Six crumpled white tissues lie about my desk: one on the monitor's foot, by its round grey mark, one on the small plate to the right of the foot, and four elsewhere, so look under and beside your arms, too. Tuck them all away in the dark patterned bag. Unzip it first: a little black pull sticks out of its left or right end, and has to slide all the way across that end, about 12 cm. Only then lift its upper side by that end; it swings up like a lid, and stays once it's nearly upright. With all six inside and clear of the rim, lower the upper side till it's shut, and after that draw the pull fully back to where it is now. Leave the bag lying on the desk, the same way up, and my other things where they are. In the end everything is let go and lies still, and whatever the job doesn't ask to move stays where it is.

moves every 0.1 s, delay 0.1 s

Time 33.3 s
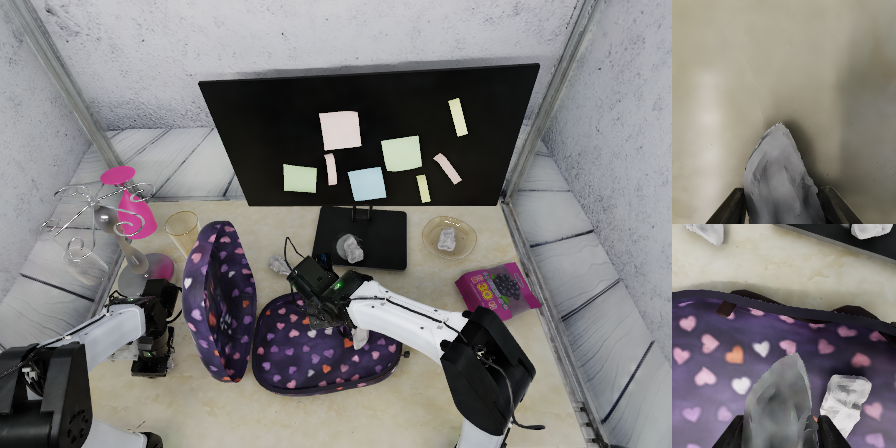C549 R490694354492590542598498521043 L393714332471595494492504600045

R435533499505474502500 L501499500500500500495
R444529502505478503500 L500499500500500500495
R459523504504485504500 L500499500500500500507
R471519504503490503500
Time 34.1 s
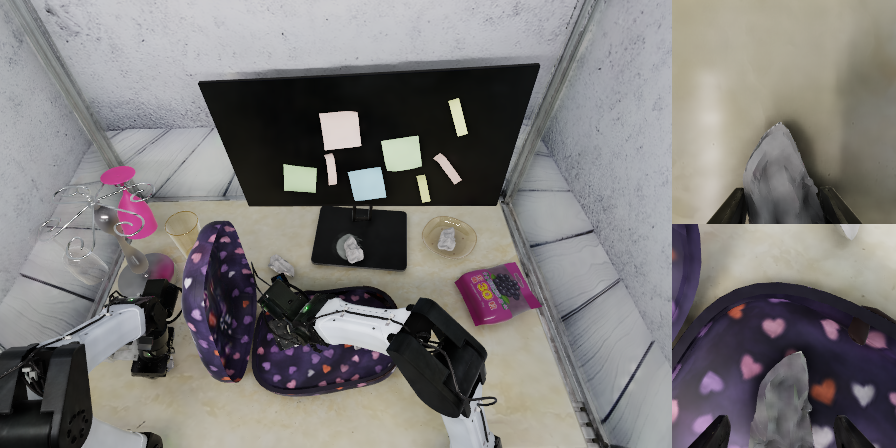C549 R470706352478588543588499547064 L393714332471595493492505600044

R492514497499496498500
R493515496499496498500
R493515496499496498500
R493512496499497498500
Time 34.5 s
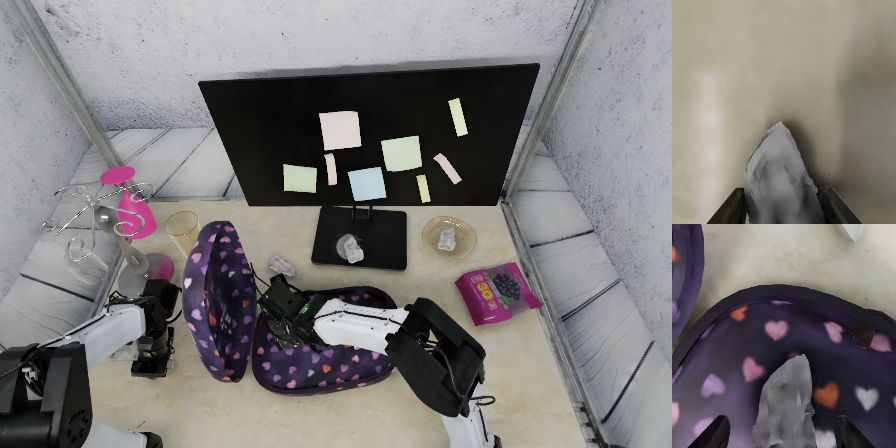C549 R470708352478588543588499548064 L393714332471595493492505600044

R495506498
R497500500
R498497502
R498496502
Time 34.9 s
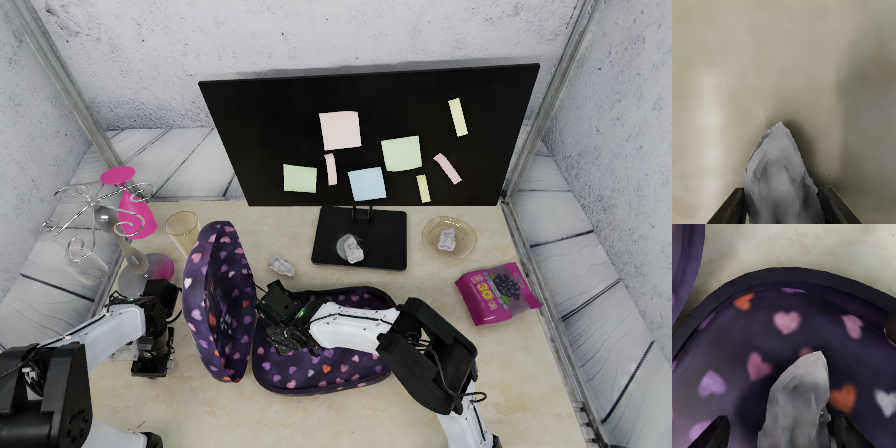C549 R469711351479589541587498550064 L393714332471595493492505600044

R498497502
R499497502
R499497502
R499497502
R499498501
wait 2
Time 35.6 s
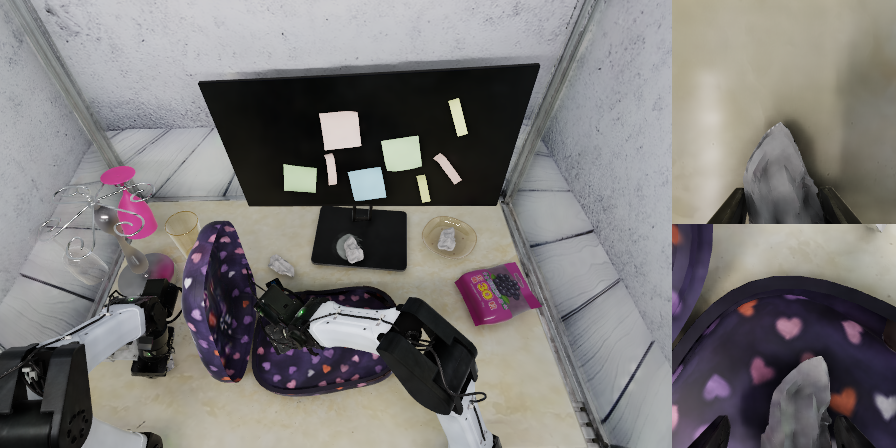C549 R468710351478588542587498550064 L393714332471595493492504600044

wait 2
R503493498 L501491501
R504485497 L503482501501501500500
R512475500501501500500 L506462502505506500500
R518465505504503501500 L510448501509511500500
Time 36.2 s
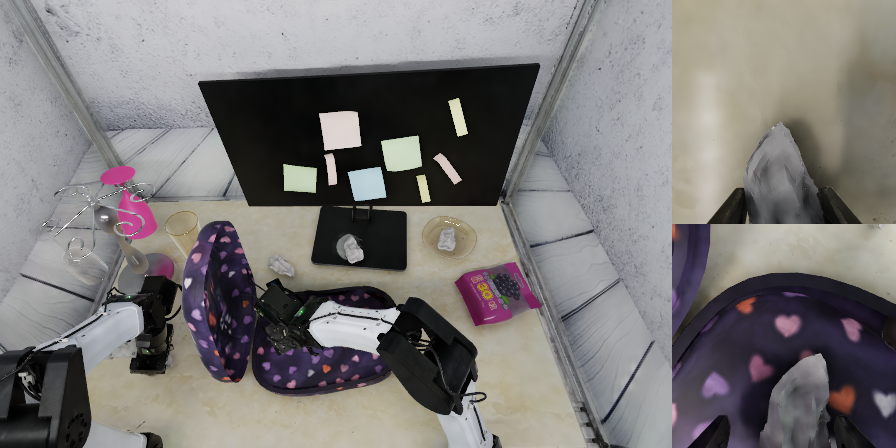C549 R468710351479589541587498550064 L394711333471596496493502600044

R533454516508506502500 L514433500512516501500
R547449526511510501500 L515426499512520502500
R564455537513513500510 L516424497512522503500
R571463541513514498510 L516425496511522504500
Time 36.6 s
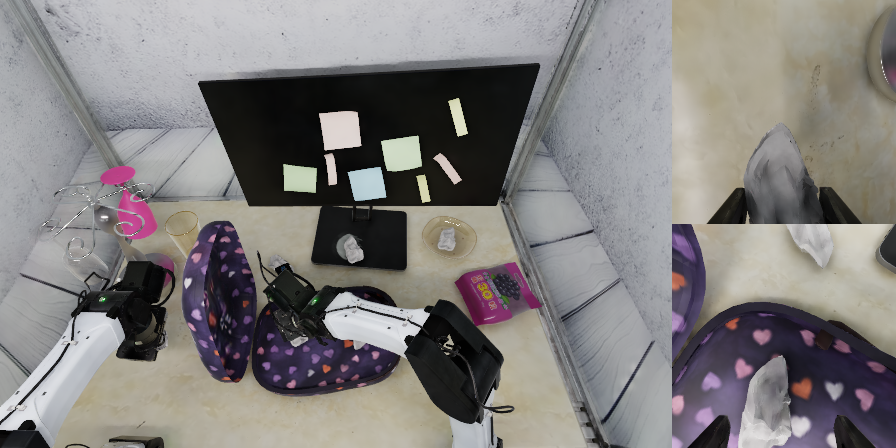C549 R475697356478585548590498544066 L398687336471594519508482598044

R572474544512514498506 L516426495511522505500
R570478547512514500500 L517426497512522506500
R569485546513514502500 L517426498513522507500
R570490544514513503500 L518426499514521508500
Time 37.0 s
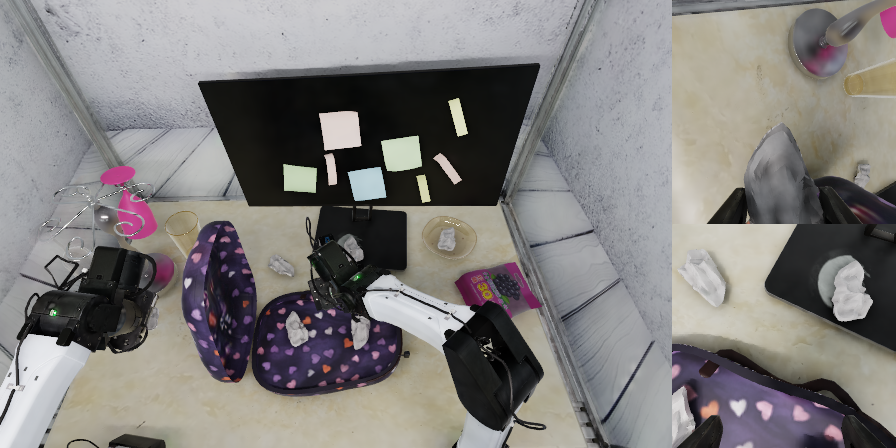C549 R498690372487580559596495528074 L404660336475587543530465589044

R570494540516513503500 L521426501515521508500
R568494537517513503500 L523426503516521509500
R568494534520513503500 L527428505516520510500
R568493532521513503500 L531430508516520511500
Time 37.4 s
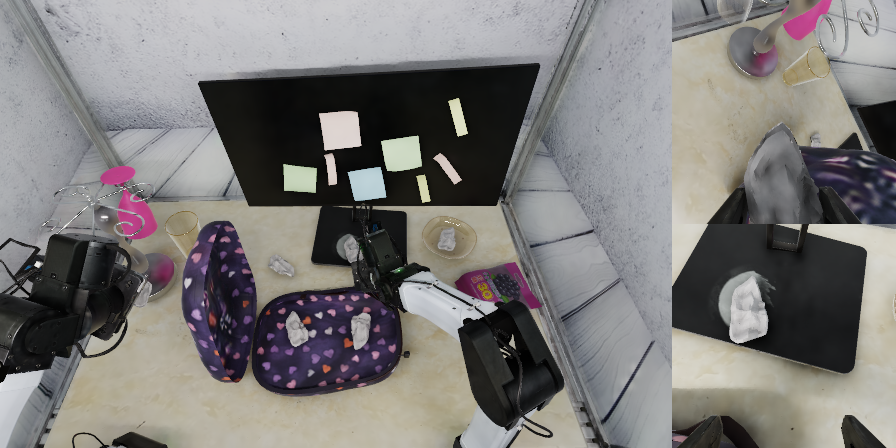C549 R523693384499574567599493510074 L412632335483574565551450570044

R570493530523513502500 L540435510516520511500
R570492530524514501500 L547440514515519512500
R565495529524512501500 L560456515512518513500
R561501527522511501500 L569468517510517513500
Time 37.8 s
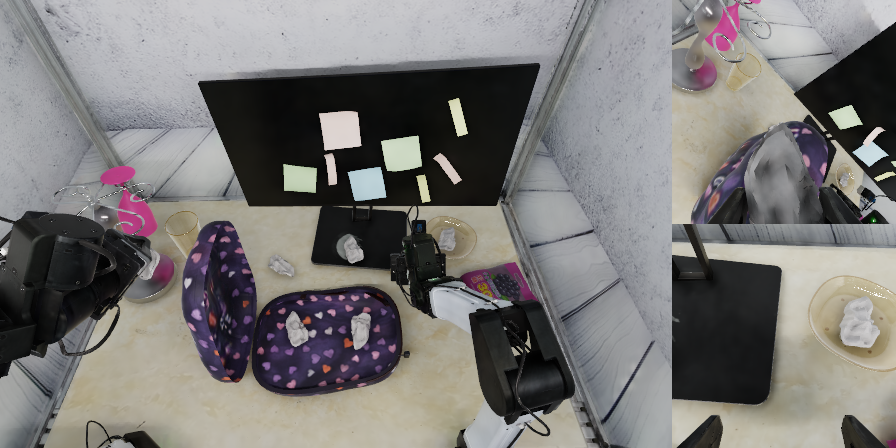C549 R547696392511562578599494491074 L426609336497559581569443544044

R550507522517508501500 L576493515506514515500
R541507519515506502500 L578509514503512515500
R527501515513503502500 L577530511499510515500
R518499511511501502500 L571538508498508512500
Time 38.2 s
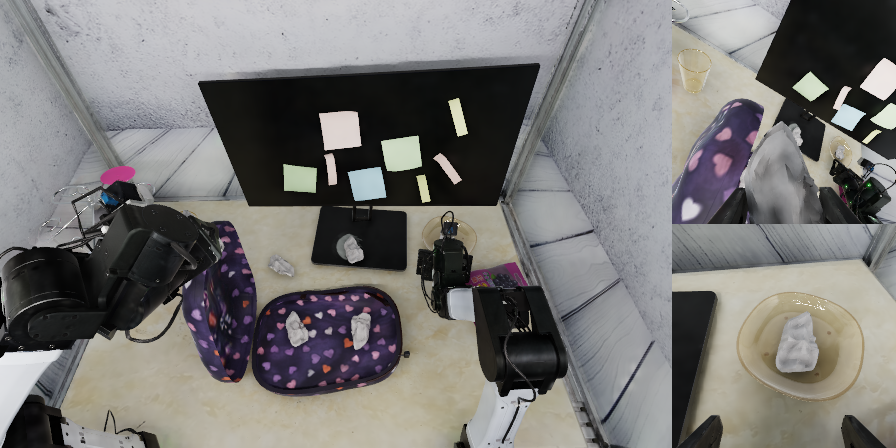C549 R564700398520553583598497479074 L449607339504556583584453527044

R508497505508499501500 L561552507495505510500
R503497502505499500500 L557565507492504510500
R501499499503499500500 L549576508490503509500
R501501498 L545581507488503508500
